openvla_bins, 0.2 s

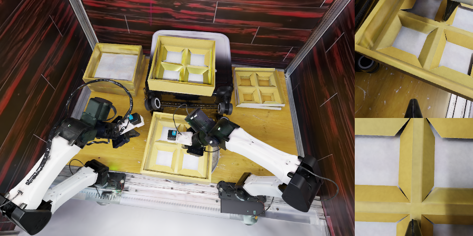R 30 117 800, -48 36 80, 12 -88 46, 0. L -158 64 758, 67 17 72, 26 86 -45, 0. Camera 914, 1 -46 -89

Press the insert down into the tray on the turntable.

134 121 118 131 125 135 0 128 128 128 128 128 128 0
